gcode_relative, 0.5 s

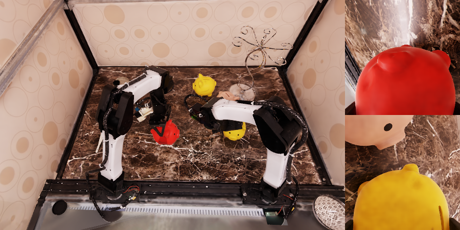R 287 -189 76, 37 -62 -69, -17 -77 61, 91. L 255 118 101, -43 -12 -89, 90 -16 -41, 90. Camera -186 43 841, 56 4 -82, 3 -100 -3

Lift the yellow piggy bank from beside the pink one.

T1 G91 G1 X0.0 Y0.0 Z0.0 A0.0 B0.0 C0.0 S80.5
T2 G91 G1 X-2.0 Y-1.1 Z-22.1 A0.1 B0.4 C0.8 S79.3
